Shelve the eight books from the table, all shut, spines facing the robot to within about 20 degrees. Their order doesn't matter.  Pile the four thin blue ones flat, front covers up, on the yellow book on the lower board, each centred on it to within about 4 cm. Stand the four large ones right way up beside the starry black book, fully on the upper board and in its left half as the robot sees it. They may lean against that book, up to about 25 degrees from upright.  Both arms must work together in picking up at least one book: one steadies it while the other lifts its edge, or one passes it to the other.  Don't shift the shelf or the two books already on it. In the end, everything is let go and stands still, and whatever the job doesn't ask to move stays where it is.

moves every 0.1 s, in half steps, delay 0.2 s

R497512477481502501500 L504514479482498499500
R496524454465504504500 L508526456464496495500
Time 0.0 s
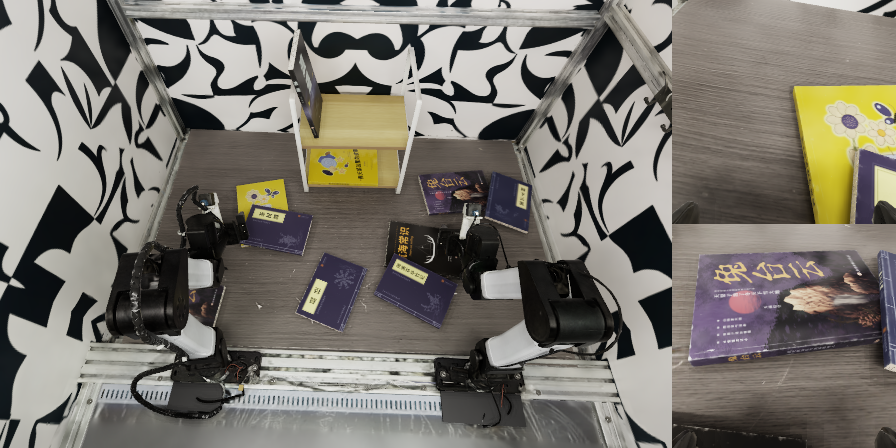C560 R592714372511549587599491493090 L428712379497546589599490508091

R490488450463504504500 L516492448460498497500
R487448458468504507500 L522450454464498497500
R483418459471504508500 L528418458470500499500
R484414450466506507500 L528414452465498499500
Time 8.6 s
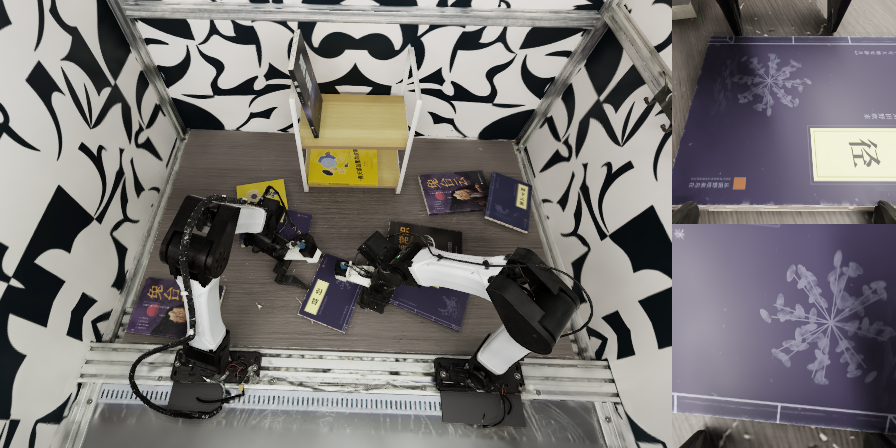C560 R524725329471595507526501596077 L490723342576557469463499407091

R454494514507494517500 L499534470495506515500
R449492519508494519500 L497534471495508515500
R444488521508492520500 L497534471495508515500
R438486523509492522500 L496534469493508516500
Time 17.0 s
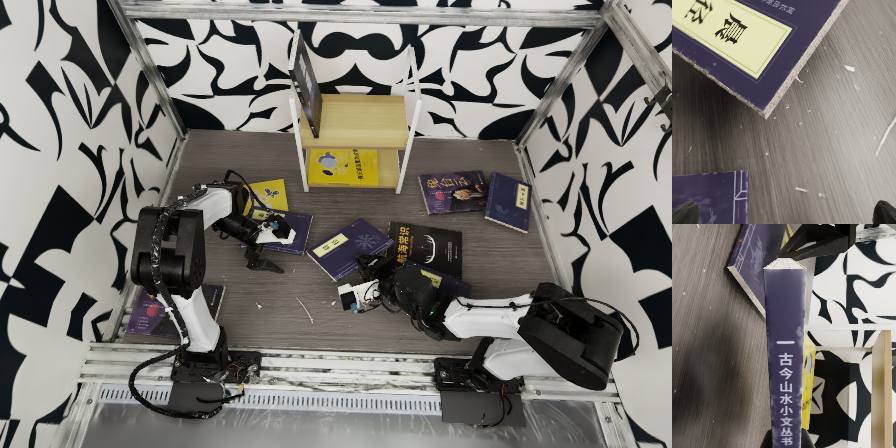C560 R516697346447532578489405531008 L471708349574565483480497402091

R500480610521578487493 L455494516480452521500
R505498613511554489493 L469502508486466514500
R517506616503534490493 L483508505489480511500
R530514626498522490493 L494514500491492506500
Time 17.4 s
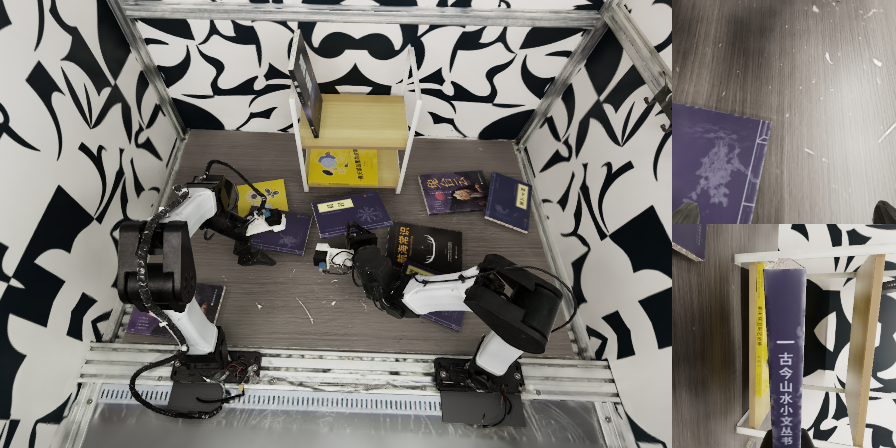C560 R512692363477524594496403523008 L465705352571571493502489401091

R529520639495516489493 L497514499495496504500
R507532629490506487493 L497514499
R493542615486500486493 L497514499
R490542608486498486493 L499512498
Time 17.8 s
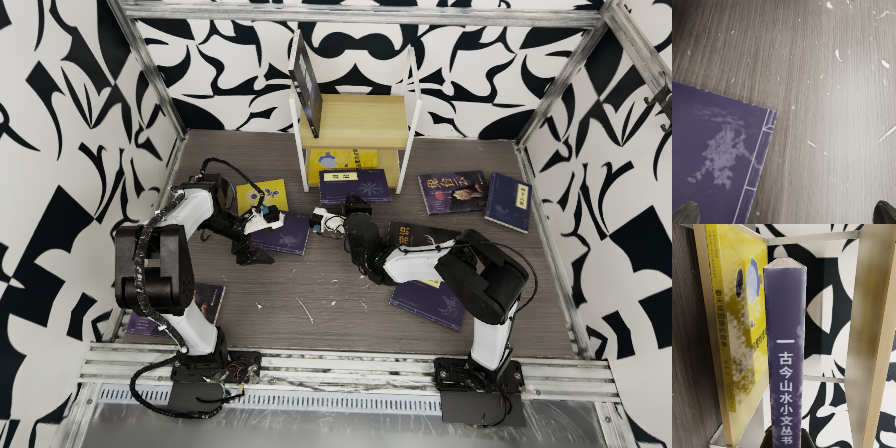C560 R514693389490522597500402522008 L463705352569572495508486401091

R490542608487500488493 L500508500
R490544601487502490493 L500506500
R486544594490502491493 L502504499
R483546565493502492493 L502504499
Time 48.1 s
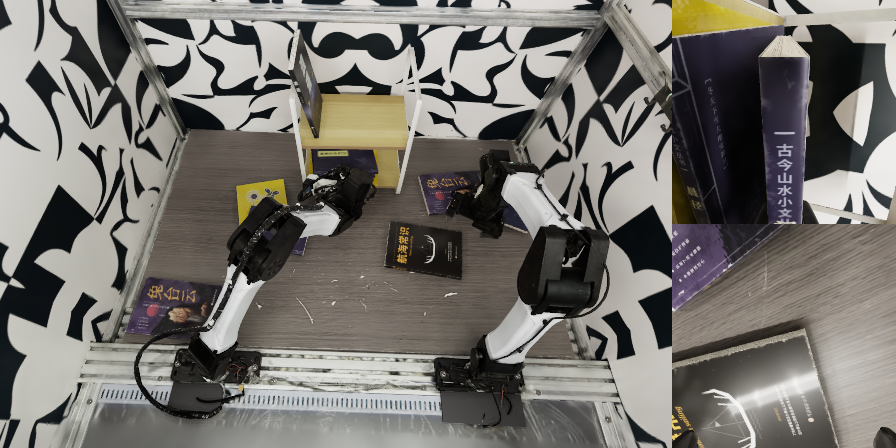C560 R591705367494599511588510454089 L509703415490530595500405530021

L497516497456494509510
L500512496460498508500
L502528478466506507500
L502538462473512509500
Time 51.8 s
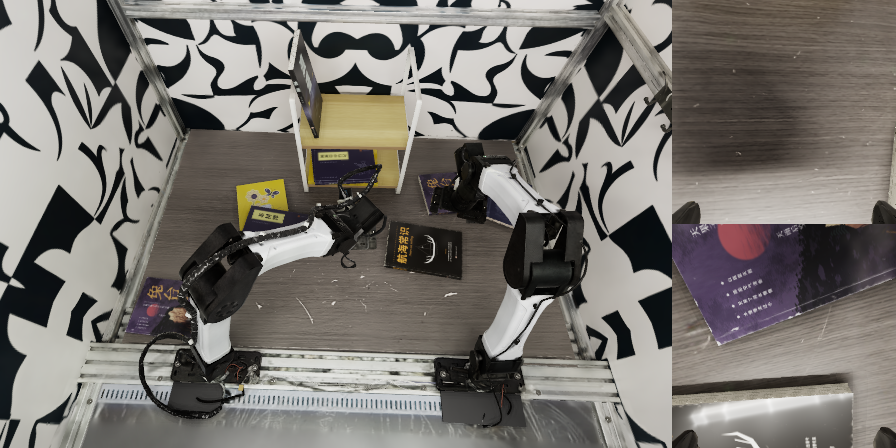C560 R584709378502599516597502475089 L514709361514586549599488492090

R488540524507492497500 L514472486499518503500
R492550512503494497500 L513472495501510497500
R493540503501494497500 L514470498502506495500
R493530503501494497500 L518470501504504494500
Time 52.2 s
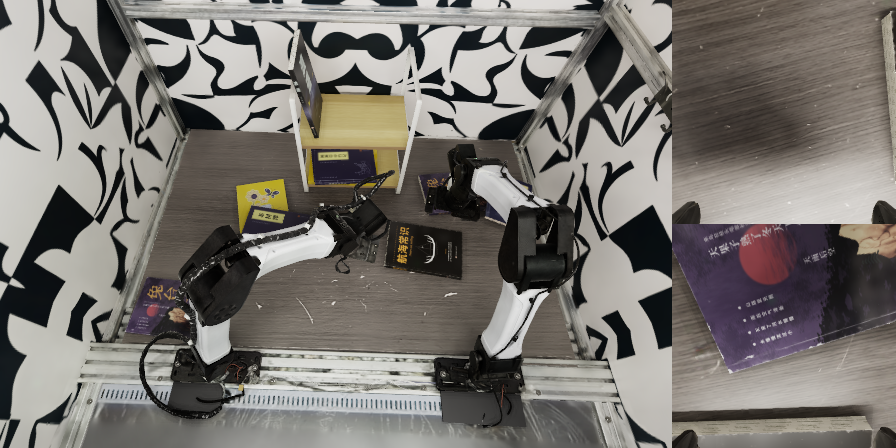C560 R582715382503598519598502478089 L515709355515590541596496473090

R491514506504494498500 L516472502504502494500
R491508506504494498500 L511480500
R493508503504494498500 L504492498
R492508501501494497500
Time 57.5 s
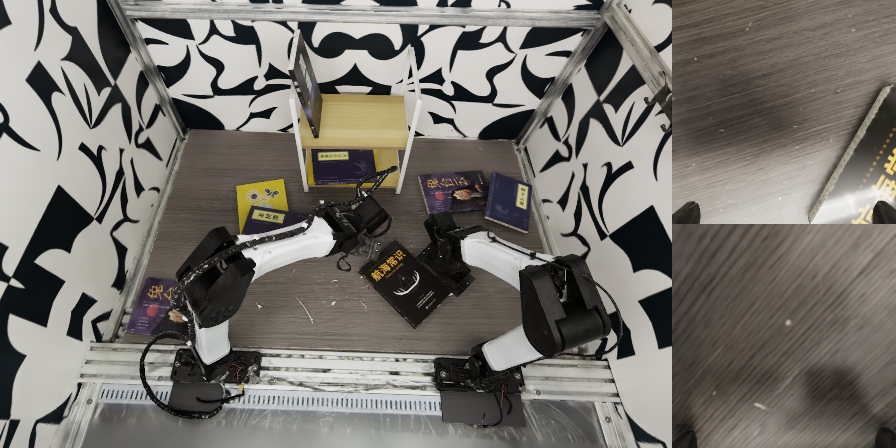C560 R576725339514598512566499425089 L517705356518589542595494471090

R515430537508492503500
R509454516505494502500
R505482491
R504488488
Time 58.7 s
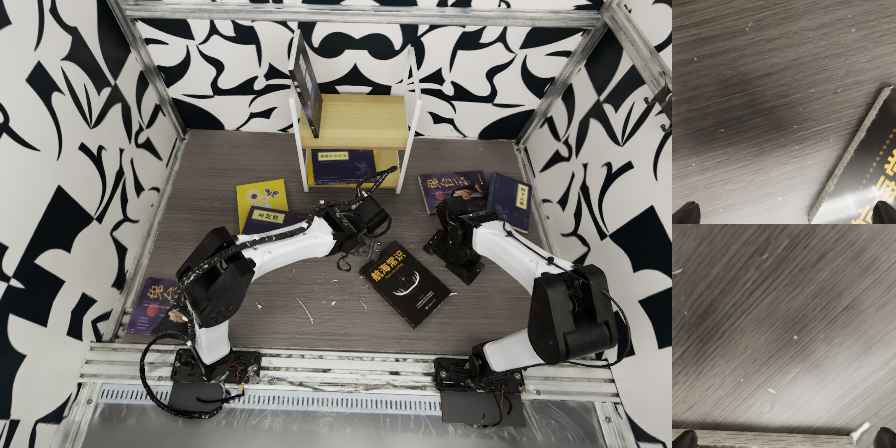C560 R579715343513598513571500429089 L517705356518589542595494471090

R500498504
R500498504
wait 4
R489500489487500510500 L508506473498506505500
R479498476475498519500 L517512446495514509500
R473494476466500529500 L538518402493526514491
R471494477458502534500 L547522373492536518491
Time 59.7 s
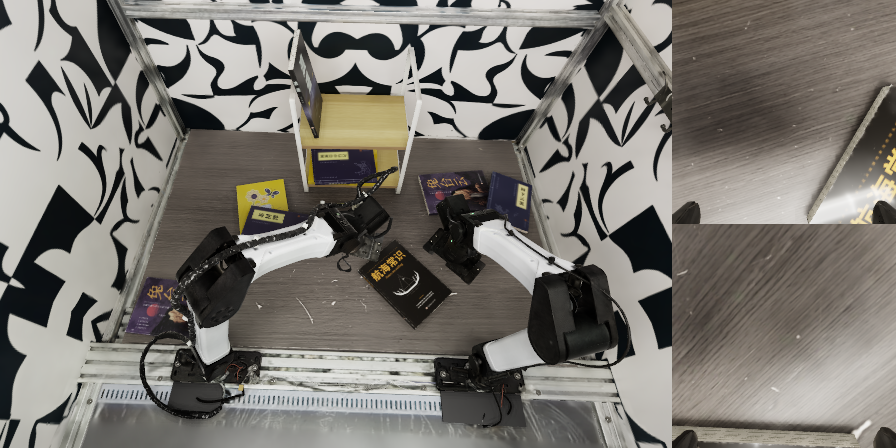C560 R578713344511599513571501429089 L518705354519589542595494469090

R468492481455504538500 L552526358492542518491
R465488484456504540500 L552526358492544518495
R470496491461504537500 L545526378495538515500
R478506498467508535500 L542526392496534512500
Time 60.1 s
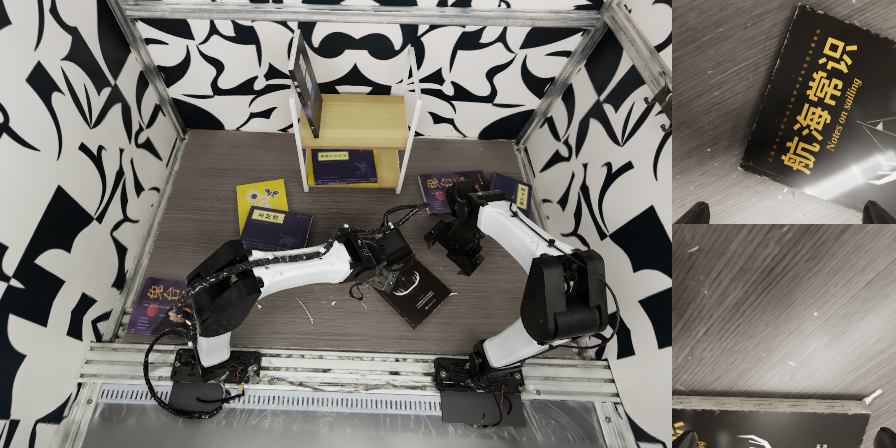C560 R575710345495600498568502427089 L528707335523591535587498450079

R481522495476504525500 L528534421499524507500
R481534490483502516500 L519540445498516505500
R482546477484498509500 L499550472499508507500
R488556470485498506500 L483564485497502510500
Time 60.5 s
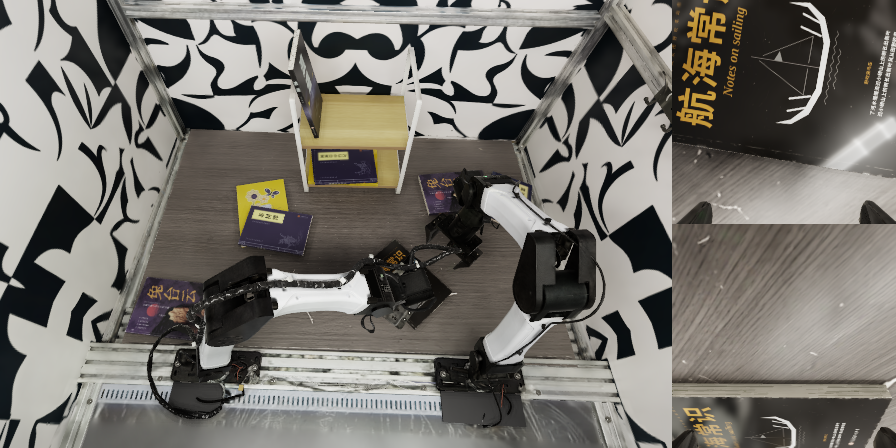C560 R573711348480597487565503424089 L538712316525592529576500435077

R490550470486498503500 L477554492498500512500
R492538475488498503500 L476540495497500510500
R491522484493498503500 L481520497
R491520484493498503500 L481514497
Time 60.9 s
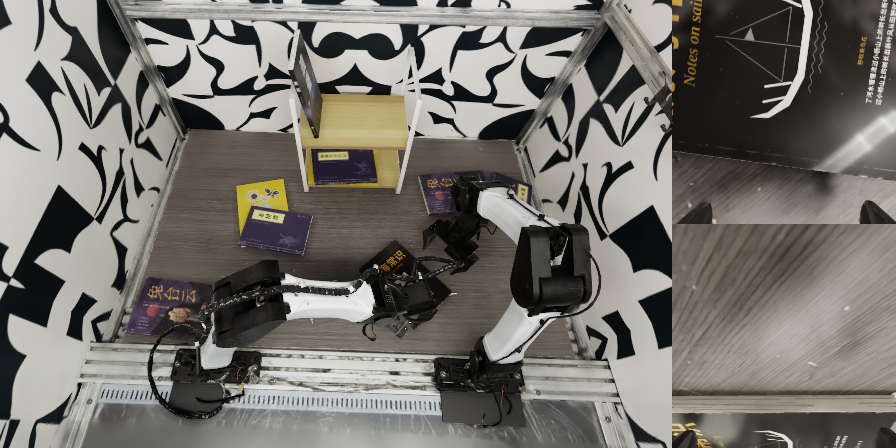C560 R573715347479597485565502424089 L538717315524593529575501434077

R492520481490498502500 L481514495
R492520480490498502500 L479514496499500507500
R494516481490498502500 L483510496
R497510486494500502500 L488506496
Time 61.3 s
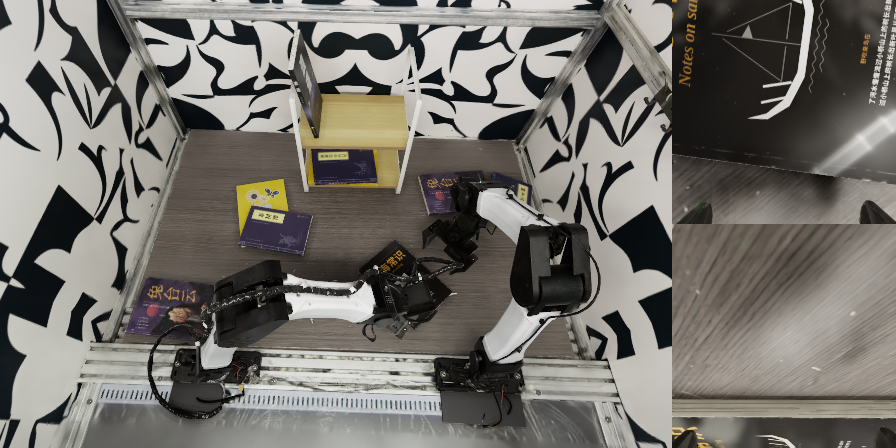C560 R573716347479597485565502424089 L537718315523593529575501434077

R498502494 L492502497
R498500496 L493500499
L496498500
L496498500
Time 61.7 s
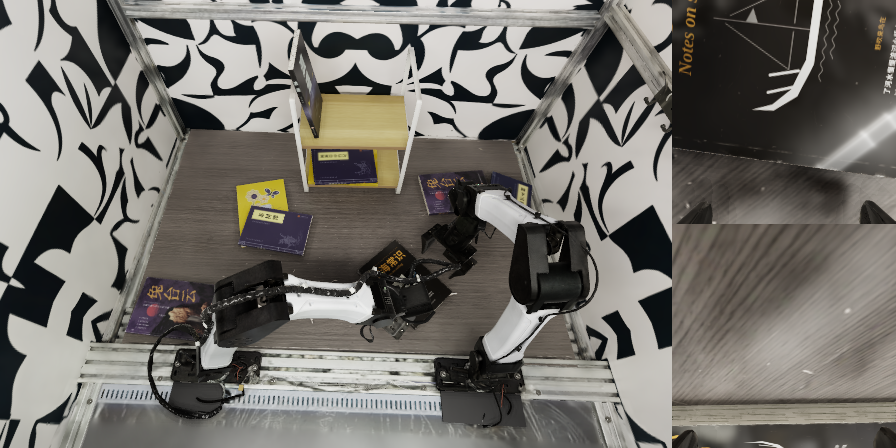C560 R572718345478596482565500424089 L536720315522593528575502434077

hold
hold
hold
hold
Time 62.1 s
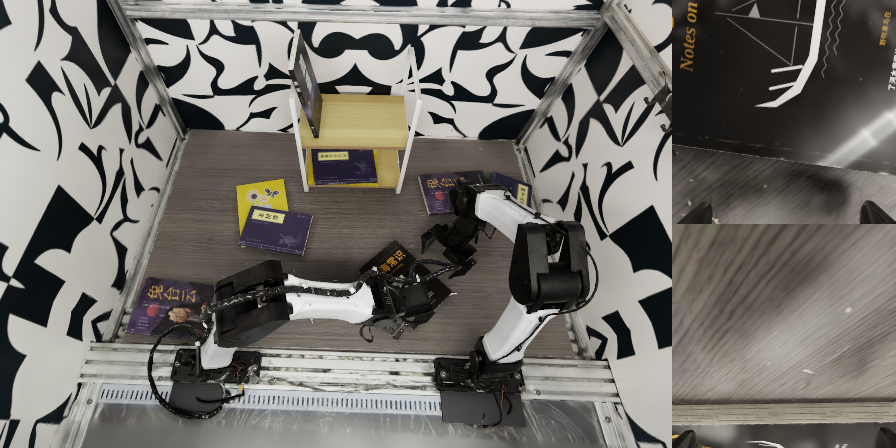C560 R572718345478596482565500424089 L536720315521594528575503434077

hold
R500516500 L506512498
R503532501 L509526494500500496500
R501536502 L509530496
R500532506 L511532495
R500526506 L516528498
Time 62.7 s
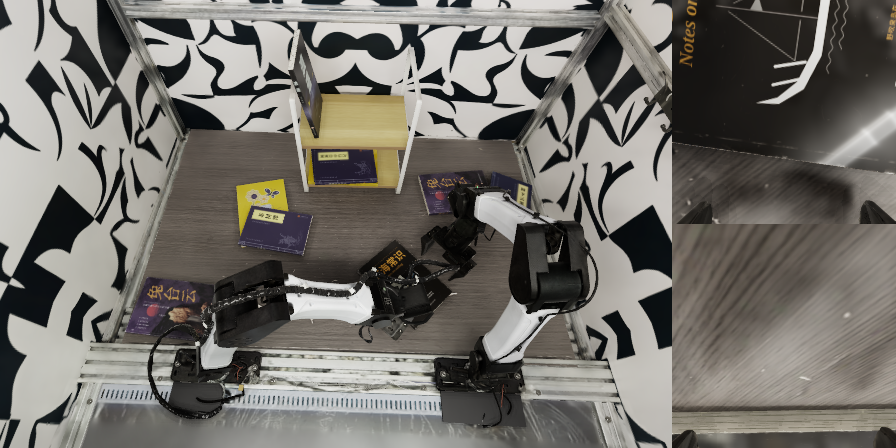C560 R572721344478596481565500424089 L534722315521594528576503435077

R500522504 L516530498
R493516492498500501500 L512536497
R484510487 L507538497
R479506480496502502500 L510530498
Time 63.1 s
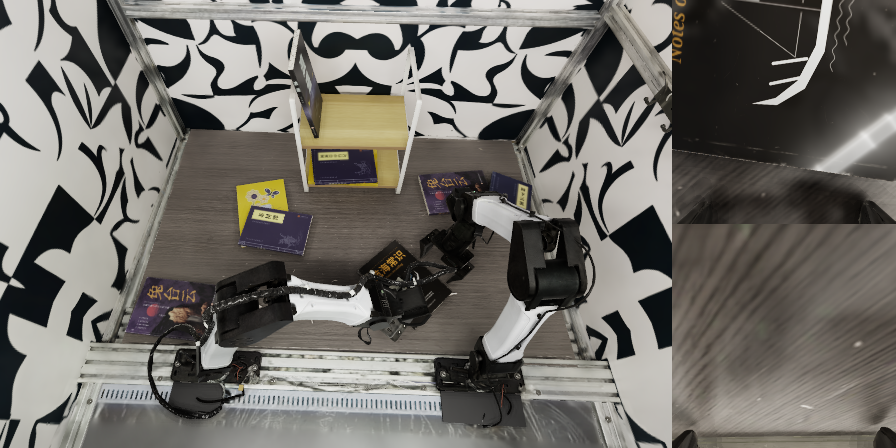C560 R572724344478596481565500424089 L535723315522593528576502435077

R475502480496502502500 L508528499503500501500
R476498478496502502500 L508526503503500501500
R475496471494502502500 L511524506504498498500
R479496470492500501500 L516520513507498497500
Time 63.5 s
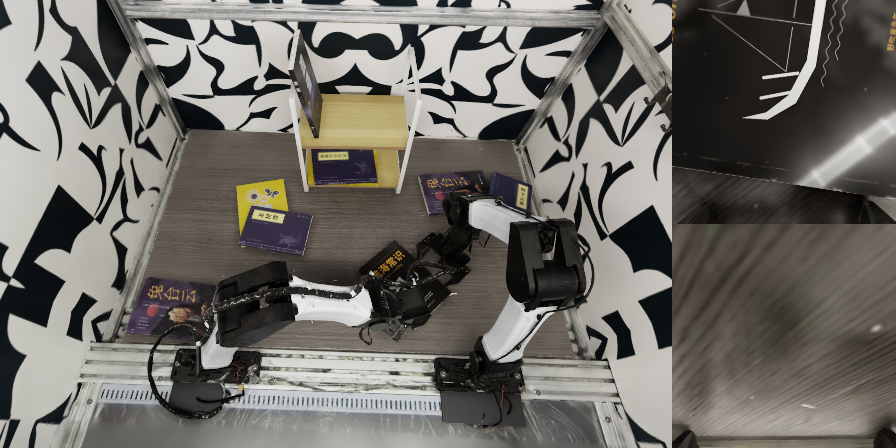C560 R569725341477595480566500425089 L537724315525592529576500435077

R483496470490502502500 L521516520509496494500
R485496467486502503500 L525514524510494494500
R484496466486502503500 L528512525510494492500
R485496463484502504500 L533510528511494491500
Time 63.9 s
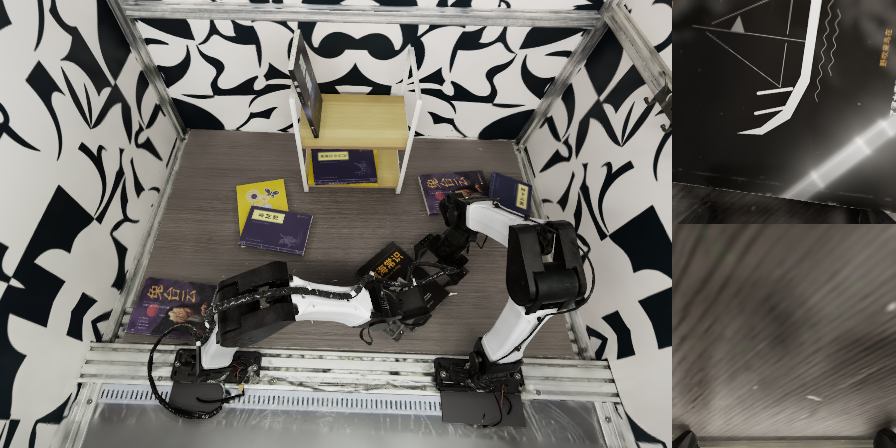C560 R569725341478596481566500425089 L537724315525592529576500435077

R486498460484502504500 L536506531513494488500
R487500458482502503500 L540504535512492487500
R488500455480502504500 L544502538514492486500
R488500455480502504500 L544502538514492486500
R486500456480502504500 L544502538514492486500
R486500456480502504500 L544502538514492486500
R486500456480502504500 L544502538514492486500
R486500456480502504500 L544502538514492486500
R486500456480502504500 L544502538514492486500
R488500455480502504500 L544502538514492486500
R488500455480502504500 L544502538514492486500
R486500456480502504500 L550472538512492482500
R486500456480502504500 L556442538513492479500
R488500455480502504500 L576414538507492465500
R486500456480502504500 L597386536503492449500
R486500456480502504500 L598388538494496433500
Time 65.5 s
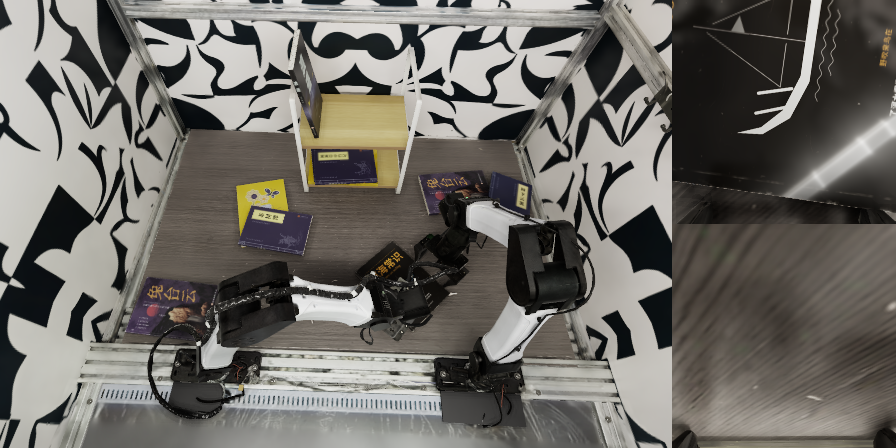C560 R569725341478596481566500425089 L537723315524593529576501435077

R486500456480502504500 L597384542486500419500
R486500456480502504500 L589388539485518411504
R486500456480502504500 L585398534488534408500
R486500456480502504500 L579404546495540409509
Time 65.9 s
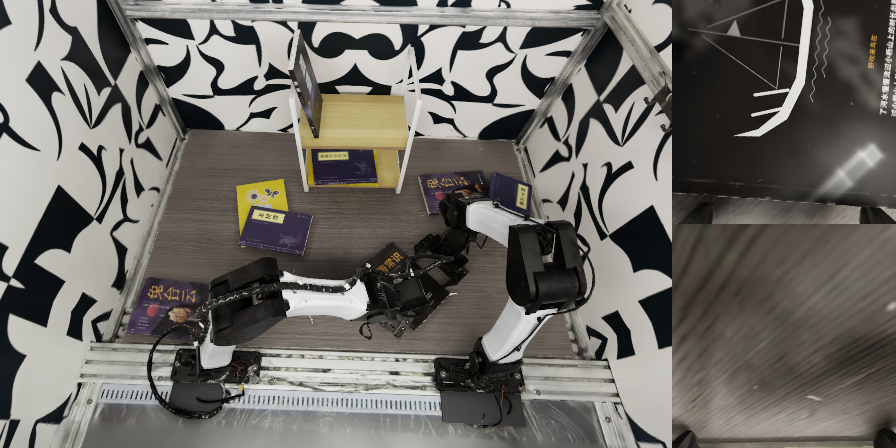C560 R569725341478596481566500425089 L538719314532593519576487436078

R486500456480502504500 L572404555499540412507
R486500456480502504500 L565408558497514419505
R490500459482498503500 L565406558499490423500
R490500459484498502500 L570398560497460428500
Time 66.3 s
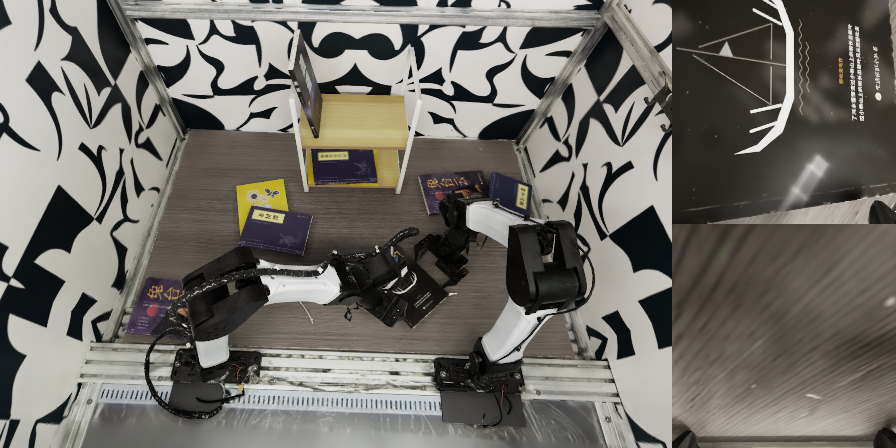C560 R568725341478596481565500424089 L536719318557582499562456435087

R490502459484496502500 L568404572493436436500
R491500463484496502500 L562410578489414442500
R492500464486496502500 L555416581490398448500
R493500468487496501500 L555418566487394447491
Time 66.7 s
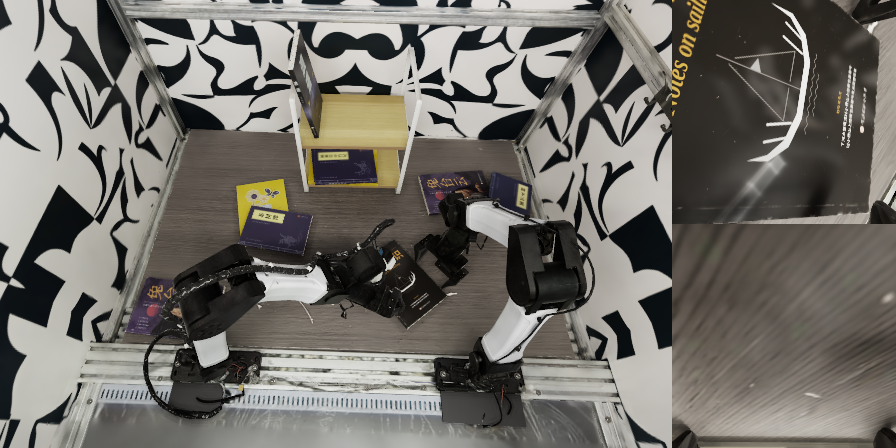C560 R568725341478596481564500423089 L538717321567574506569441458088

R494500470487496501500 L553420552484394446491
R495500472489496500500 L536422557480396439487
R497498477491496499500 L518426566475396434491
R498498479493496499500 L516420560480408430478
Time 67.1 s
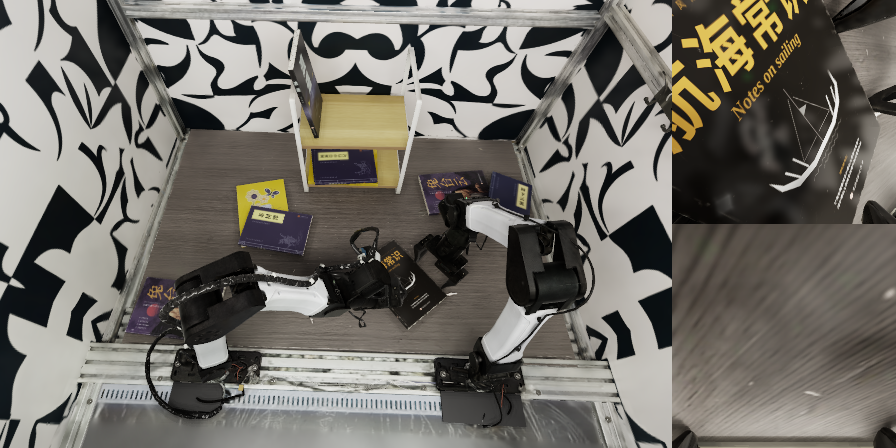C560 R568725341478595481564500423089 L539716324564571529575434495078

R501498482493498499500 L523410545487418430482
R503498486495498498500 L533410532502444436472
R504498488 L538414525512466443481
R504496488495496498500 L535432529517482452472
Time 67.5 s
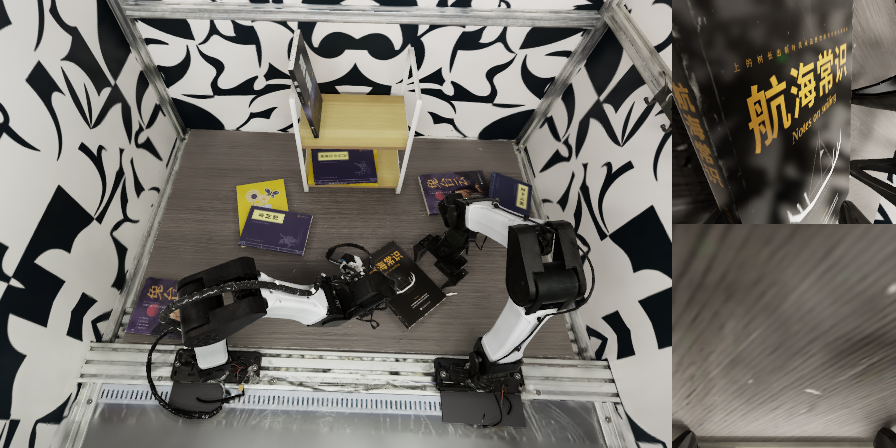C560 R568725340477595480565500424089 L537716328558566548558426533051

R505496487497496497500 L535444527518488458481
R509488494 L536448524518492465472
R511482500 L532458519515494472479
R513476499 L528468515512498482482
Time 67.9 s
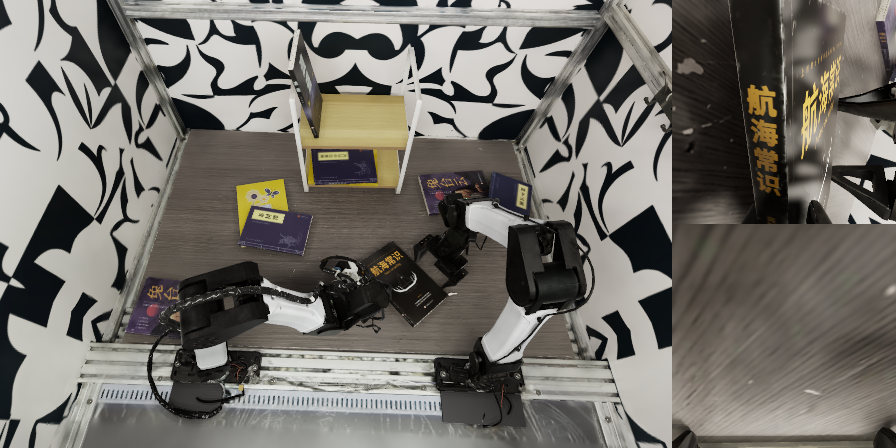C560 R568725341478596481565499424089 L537714328560559554546419537021

R510468498494496502500 L516488508508500493485
R516460502494496502500 L509482505509500494487
R521452509497496503500 L509462505511500491487
R525448524503498501500 L502448499516500485487
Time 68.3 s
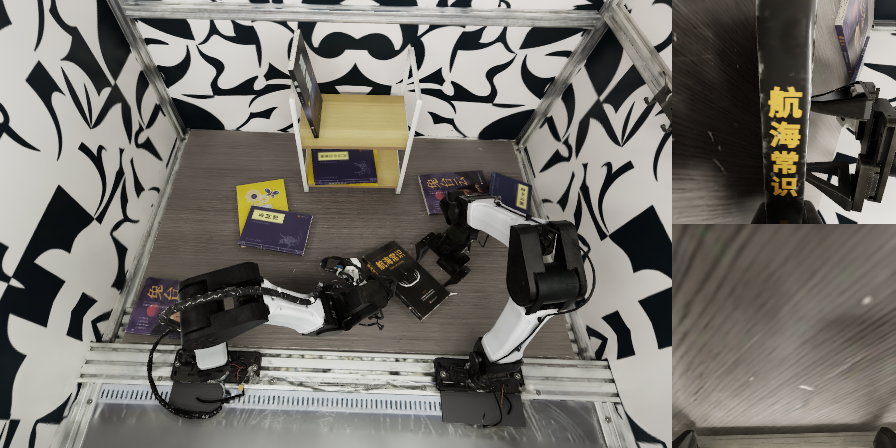C560 R569723341479596480565498424089 L539709330564550558537413533014

R529448540509500501500 L494434496518500482490
R523462534508500499500 L497436499517500482490
R518474523506500498500 L510438503515500483490
R513486512 L520442507515500483490
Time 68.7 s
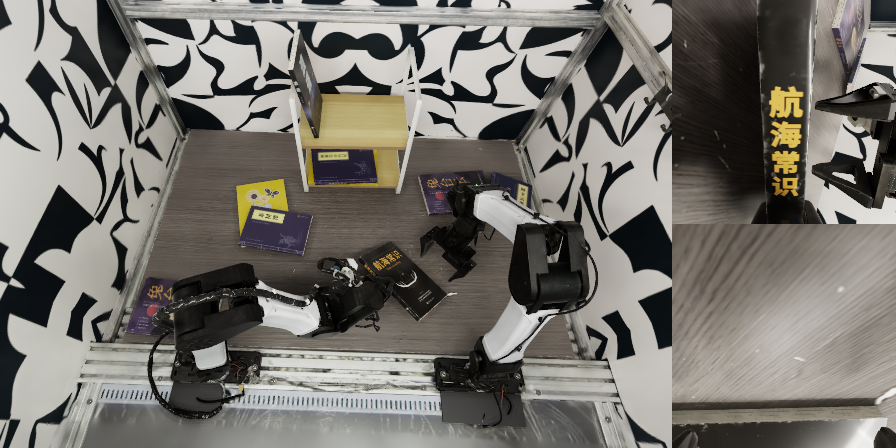C560 R572717343477595479565499424089 L537708329564549559537413532013

R512488513 L521442509515500483490
R511490517506500498500 L521442509515500483490
R512490519507500497500 L521442509512500482490
R511492517507500497500 L521446509512500482490
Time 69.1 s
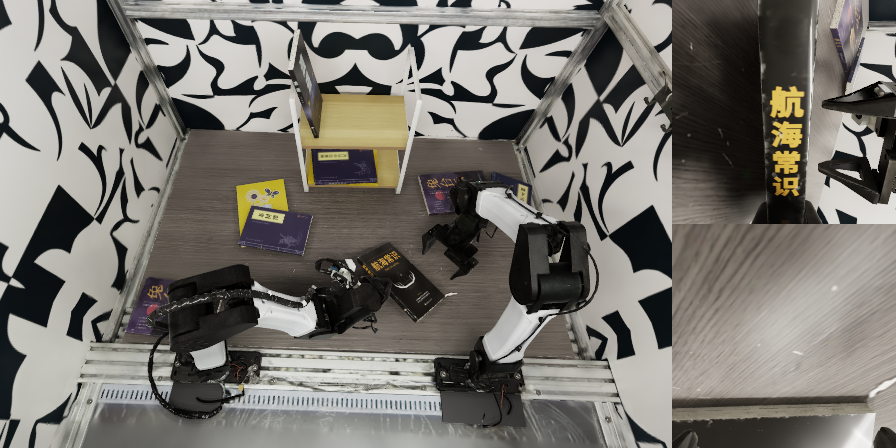C560 R572715343477595478566498424089 L536708328564548559537412531013

R508496510 L520448507510500481490
R507498506 L520454507508498482490
R504498505 L517462504505500485490
R502498506 L514472503502500488490
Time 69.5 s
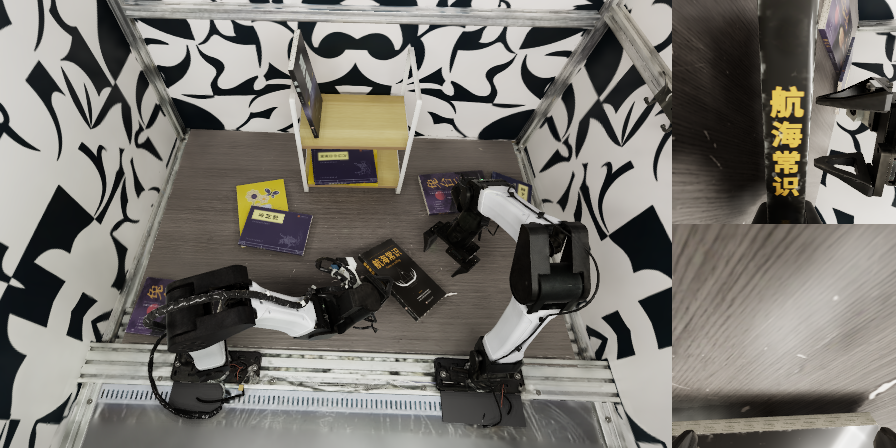C560 R573715345478595480565499424089 L537705329565545561536411527013

R500498506 L510482503501500491490
R500498504 L508488503
R500498504 L505494502
L503498501
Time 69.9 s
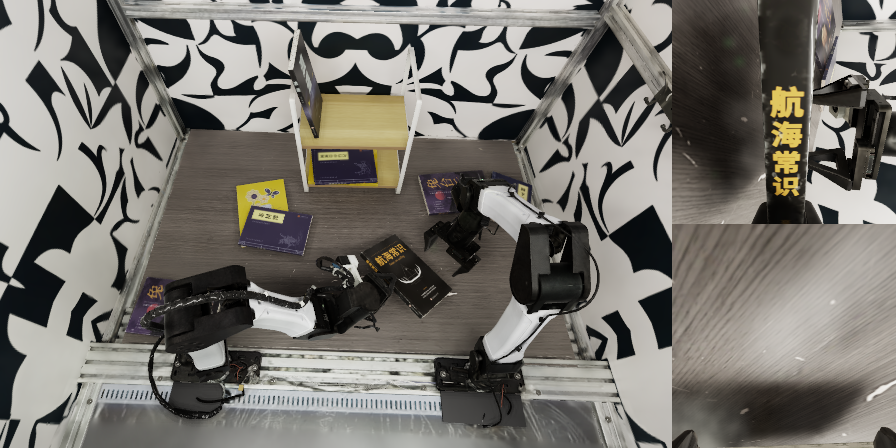C560 R573715345479596480566499425089 L538701329567540562531409526013

hold
hold
hold
hold
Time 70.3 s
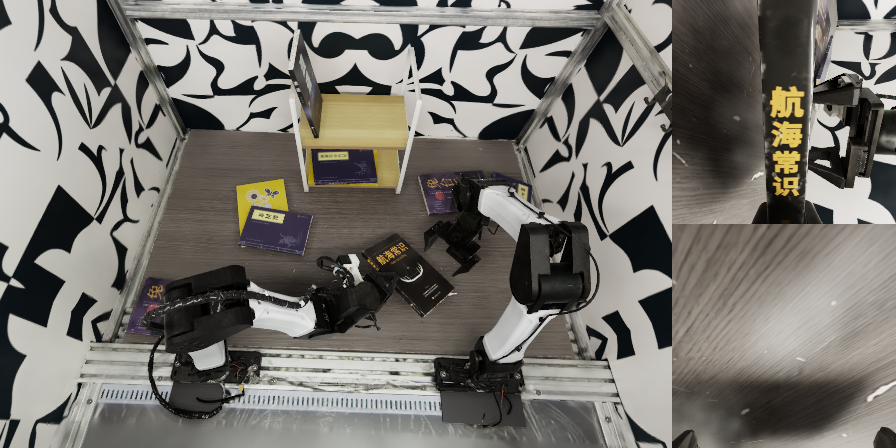C560 R573715345479596480566499425089 L539700329568539562530408525013

hold
hold
L502504499
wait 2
L499504498
L499506498
L499506498
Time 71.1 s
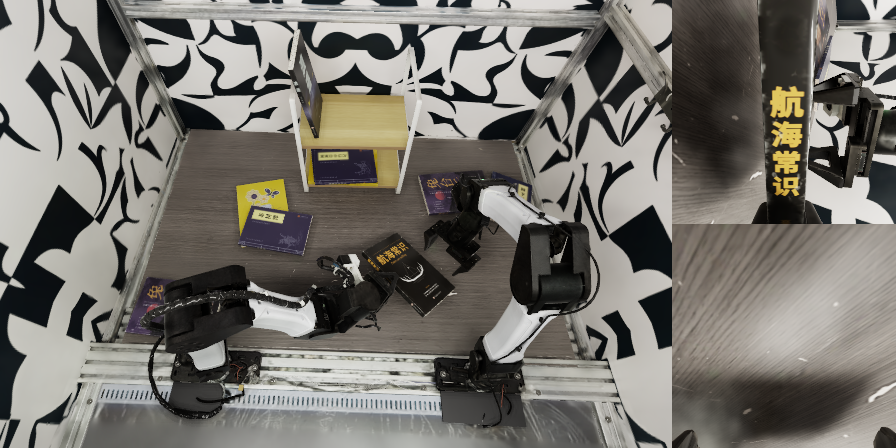C560 R573714346479596481566500425089 L539700329568539562529408526013

R500496500498504501500 L481494506521502524490
R498494501496508500500 L464484512543504543490
R496490506496510500500 L446456520564506561490
R492488507496510500500 L433430525577504568490
R490488506496506500500 L424420526580502575490
R486492502494502500500 L421424528583498583490
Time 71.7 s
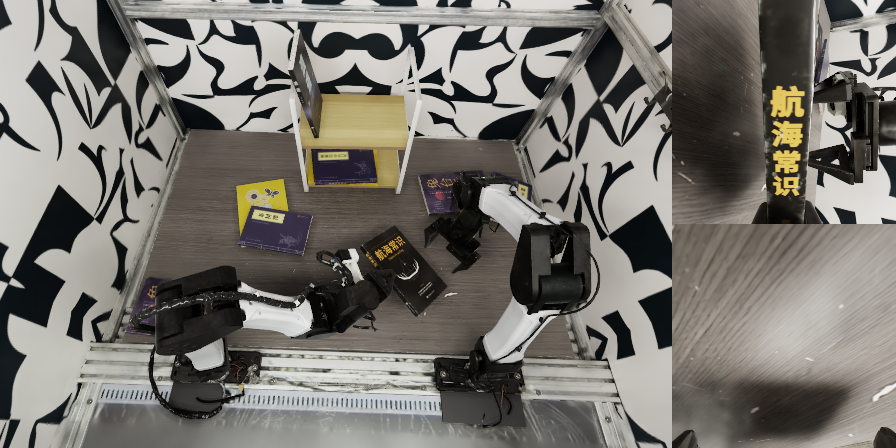C560 R573713348479596484564501423089 L535694331564536568546411504013

R478494500497494499500 L416432532580490590490
R474496500500486500500 L416432537578484596490
R463494500506468500500 L415416541573476593490
R457492505513454499500 L417396545571470590490
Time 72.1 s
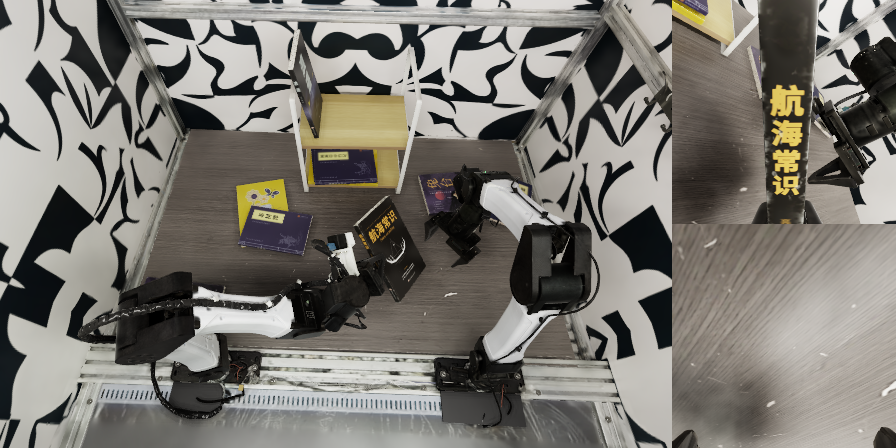C560 R572710350479597486564503423089 L526679335553526580571435474013

R445488507523432499500 L419370550563460580490
R433484510533418497500 L417358556554454575490
R421480513542404498500 L420348558543448564490
R415480513548396496500 L417344562535444555490
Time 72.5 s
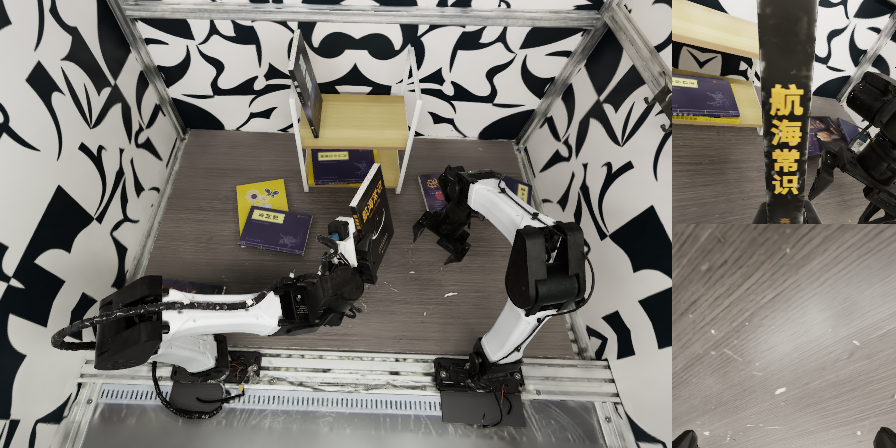C560 R565709351482598488580508440089 L519662340538514591589466468013

R410484502543400495500 L434366572526450548490
R410490491539406495500 L457390576517458543490
R440498490526436494500 L476434600508474536490
R471504499516464496500 L493470620501486530490
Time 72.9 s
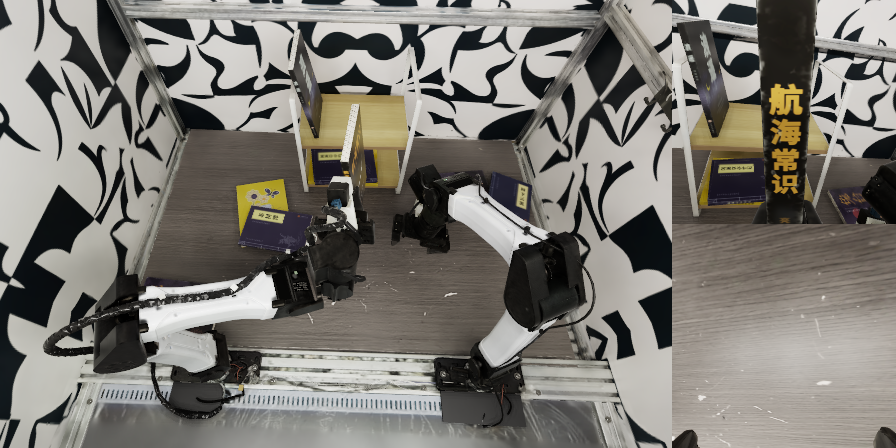C560 R549704350485599502599515495089 L508630352510497600598485490013

R495510504507484497500 L502506642497496525490
R502512506504492498500 L512526653495504524490
R501510502 L520546650492510523490
R501510502 L522556644489514520490
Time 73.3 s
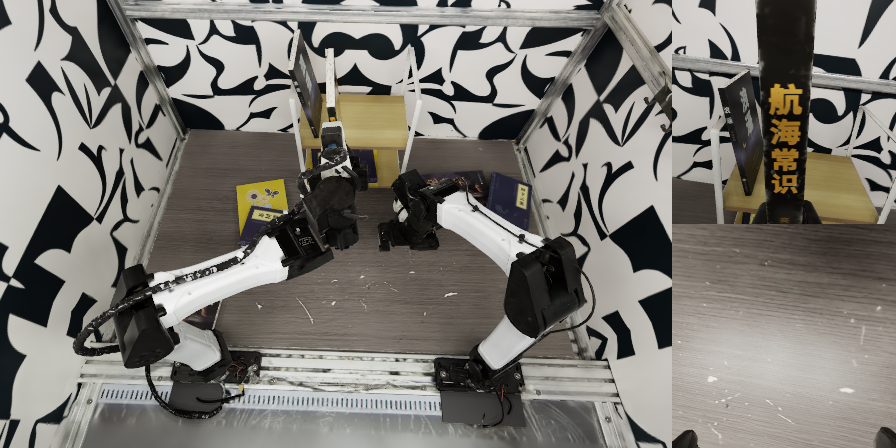C560 R544703350485599506598514511089 L503622370497494600599488502013

R503510501 L520558639490514517490
R501506502 L515552638492514512490
R501504502 L511546638494512507490
L506538638496512502490
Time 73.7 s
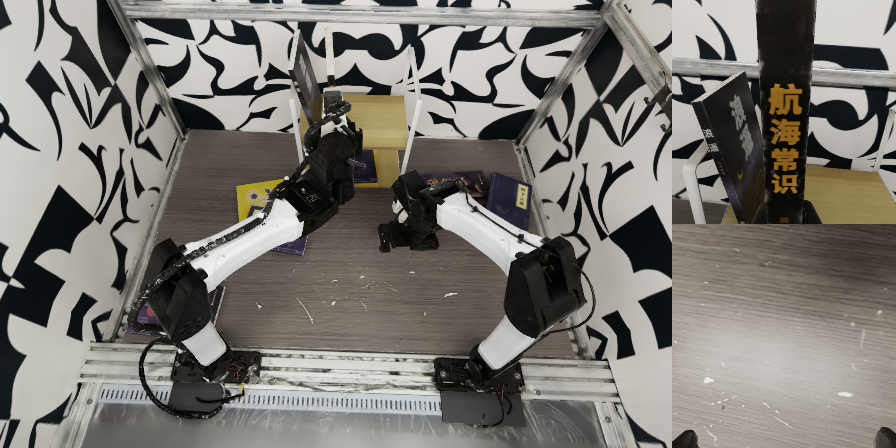C560 R545704350485599506598514513089 L501627394496496600600494503013

L493540621497510499490
L478544606498508496490
L472550574496506495490
L472546553500506494490
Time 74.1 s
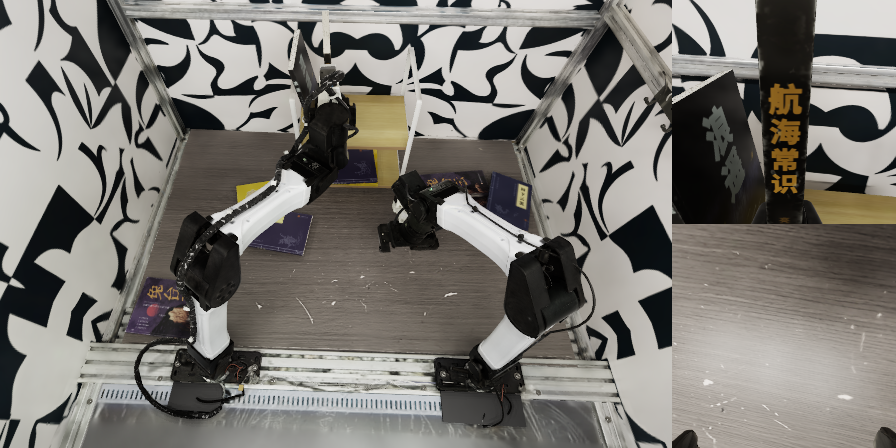C560 R545704350485599507598514513089 L499632415497497600600494503013

L486540529501506493490
L493540516501506493490
L500554511498506496490
L504564509496504500490
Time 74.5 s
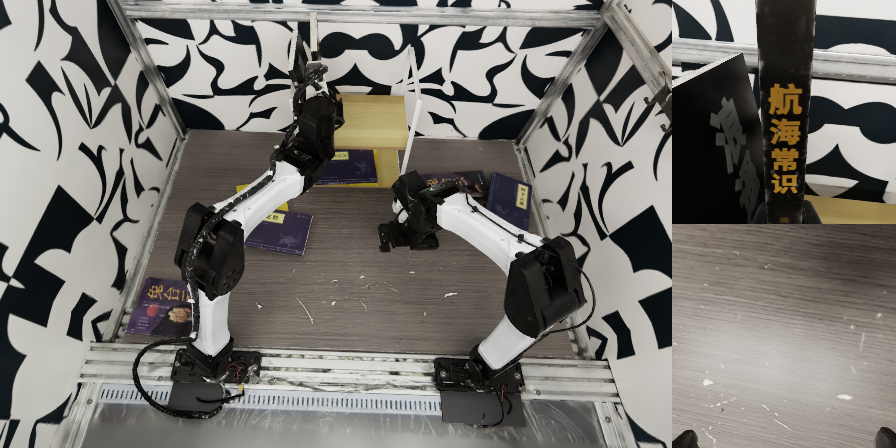C560 R545704350485599507598514513089 L493637423497498600600491503013

L504552509
L501540508
L501534508
L500532506
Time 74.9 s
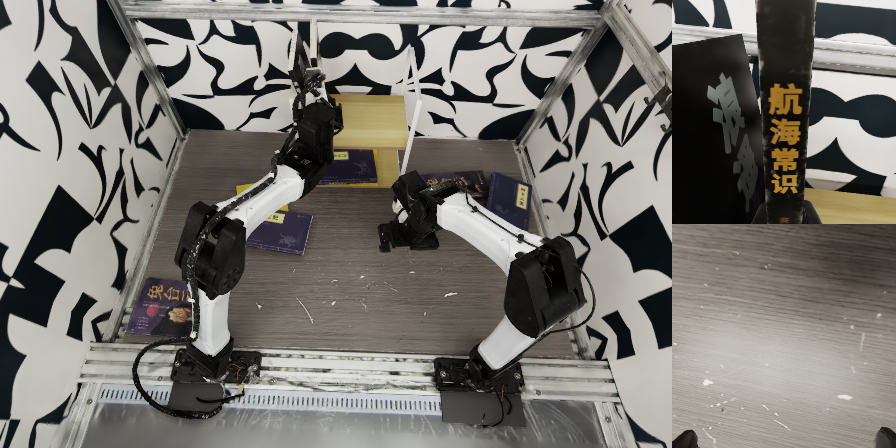C560 R545704350485599507598514513089 L493641423498498600599490502013

L499534507
L499536507
L506530509494502502514
L514516507496500502512
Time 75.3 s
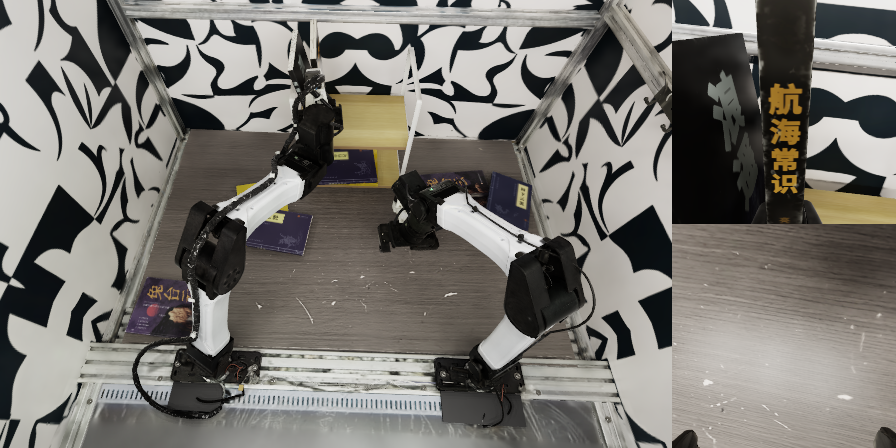C560 R545704350485599507598514513089 L493642423498498600599489502013

L516506502498500501518
L518512501496500502508
L513526488491498506507
L507532475490496506500
